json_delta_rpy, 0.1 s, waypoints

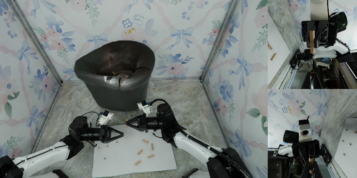R 234 -19 229, 8 99 -13, 18 -15 -97, 6. L 183 18 217, 1 -100 -8, -23 -8 97, 5. Camera -115 -73 876, 66 3 -75, 0 -100 -4

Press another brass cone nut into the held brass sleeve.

{"right": {"position": {"x": -12.5, "y": 12.3, "z": 26.1}, "rotation": {"roll": 5.5, "pitch": -6.1, "yaw": 3.7}, "grip": 0.00}, "left": {"position": {"x": -3.6, "y": 0.6, "z": 25.0}, "rotation": {"roll": -4.1, "pitch": -4.1, "yaw": -0.8}, "grip": 0.03}}
